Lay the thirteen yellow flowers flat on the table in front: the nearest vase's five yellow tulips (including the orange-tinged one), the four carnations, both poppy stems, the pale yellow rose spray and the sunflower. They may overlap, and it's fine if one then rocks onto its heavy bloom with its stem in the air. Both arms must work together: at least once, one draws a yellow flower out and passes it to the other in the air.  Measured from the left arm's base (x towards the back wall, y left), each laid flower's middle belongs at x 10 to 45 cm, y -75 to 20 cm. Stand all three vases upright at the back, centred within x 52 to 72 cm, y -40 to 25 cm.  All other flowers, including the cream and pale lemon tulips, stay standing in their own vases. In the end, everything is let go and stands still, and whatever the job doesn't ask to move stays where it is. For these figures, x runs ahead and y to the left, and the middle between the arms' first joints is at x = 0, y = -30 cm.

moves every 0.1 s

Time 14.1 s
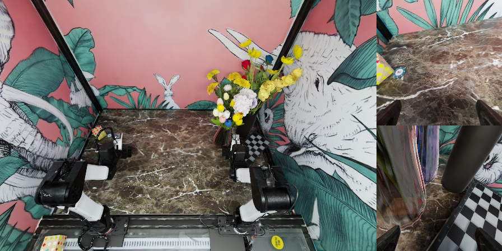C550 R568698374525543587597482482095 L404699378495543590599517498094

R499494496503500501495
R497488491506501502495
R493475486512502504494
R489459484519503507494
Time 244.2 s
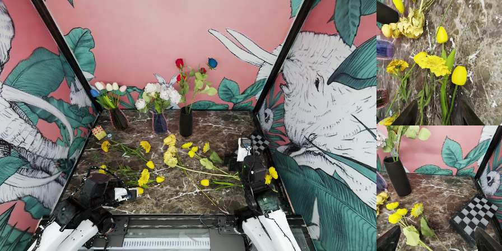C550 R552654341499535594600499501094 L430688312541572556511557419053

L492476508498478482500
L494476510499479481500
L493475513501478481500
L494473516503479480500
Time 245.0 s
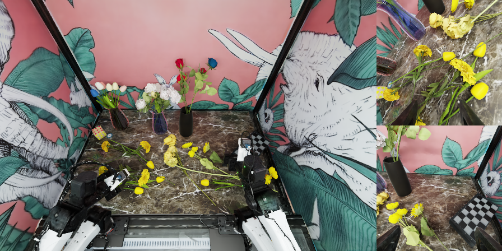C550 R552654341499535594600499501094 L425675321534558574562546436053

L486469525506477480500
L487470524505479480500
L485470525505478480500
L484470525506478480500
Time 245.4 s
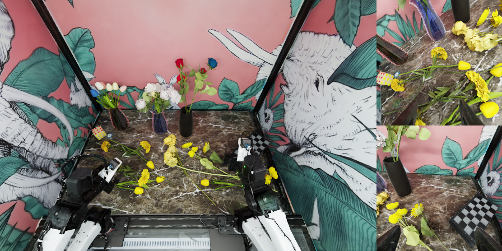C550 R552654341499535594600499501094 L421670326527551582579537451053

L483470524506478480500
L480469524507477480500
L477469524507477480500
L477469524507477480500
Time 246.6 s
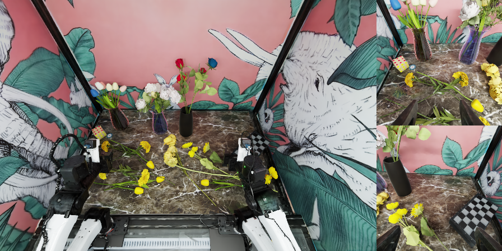C550 R552654341499535594600499501094 L408656340502538592600500497053

L497490504503498499500
L497490503503498499500
L497492503503498500500
L498495502
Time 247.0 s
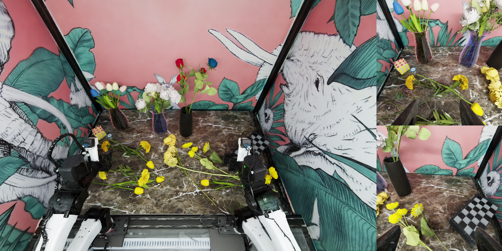C550 R552654341499535594600499501094 L408654341502536593600500498053

L498499501
hold
hold
hold
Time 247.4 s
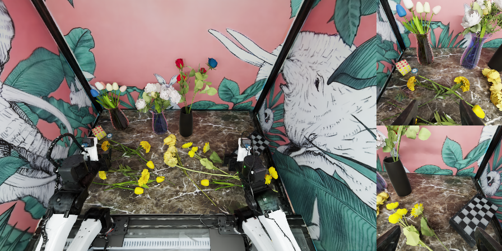C550 R552654341499535594600499501094 L407653341500534594600500500053

L501502500
L501502500
hold
hold
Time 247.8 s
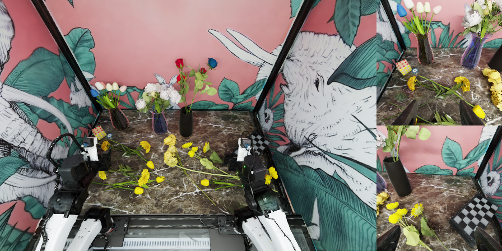C550 R552654341499535594600499501094 L407653341500534594600500500053

hold
hold
hold
hold
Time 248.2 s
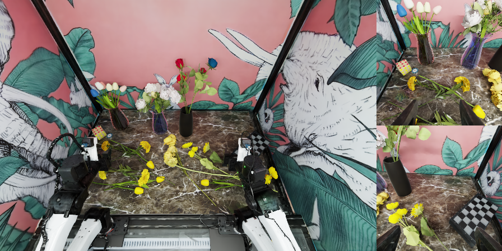C550 R552654341499535594600499501094 L407653341500534594600500500053

hold
hold
hold
hold
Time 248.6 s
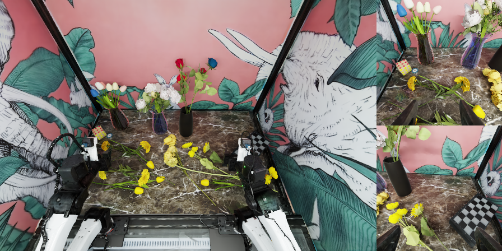C550 R552654341499535594600499501094 L407653341500535594600500500053

done
